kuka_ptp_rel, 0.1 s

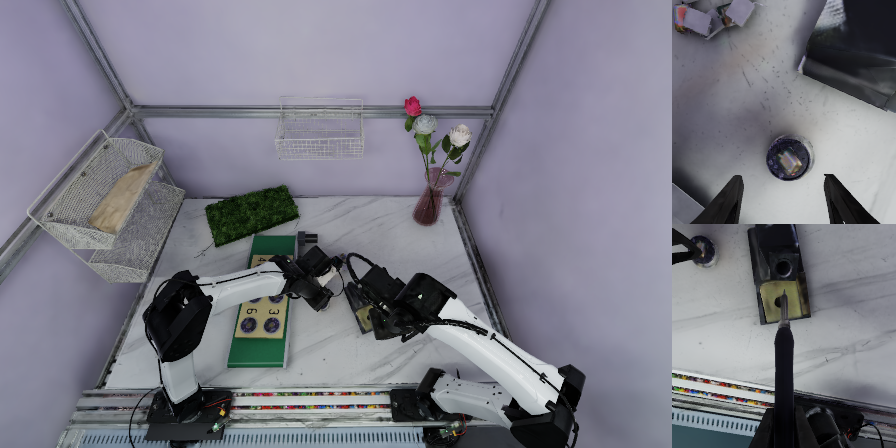R joints 48 62 66 -84 11 35, 140 -188 197, 24 1 -97, 21 -98 4, 13. L joints -48 108 75 -36 -1 0, 285 -16 63, 24 -26 -93, -75 -66 -1, 57. Camera -126 -59 897, 63 -1 -77, -1 -100 0

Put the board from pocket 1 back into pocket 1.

R: PTP_REL {A1 -0.06, A2 -0.10, A3 -0.36, A4 0.11, A5 0.09, A6 0.33}
R: GRIP(0.0)
L: PTP_REL {A1 0.01, A2 0.39, A3 -0.08, A4 0.32, A5 0.11, A6 -0.02}
L: GRIP(57.4)
